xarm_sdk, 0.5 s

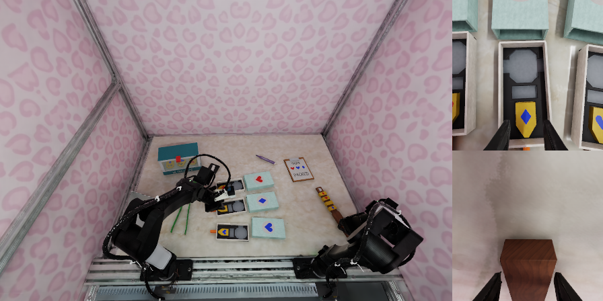R 161 -472 19, 20 5 -98, -28 96 -1, 52. L 248 83 66, 4 -56 -83, -99 -11 3, 34. Camera -112 66 893, 64 0 -77, -1 -100 0
right.set_servo_cartesian([160.7, -472.2, 19.0, -179.6, 12.0, -163.9])
right.set_gripper_position(476)
left.set_servo_cartesian([247.9, 83.5, 65.6, 178.0, -33.9, -82.3])
left.set_gripper_position(311)

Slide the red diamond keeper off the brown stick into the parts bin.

right.set_servo_cartesian([160.8, -472.4, 19.2, -179.6, 12.0, -163.9])
right.set_gripper_position(472)
left.set_servo_cartesian([253.3, 81.2, 69.2, 179.7, -34.7, -82.9])
left.set_gripper_position(310)
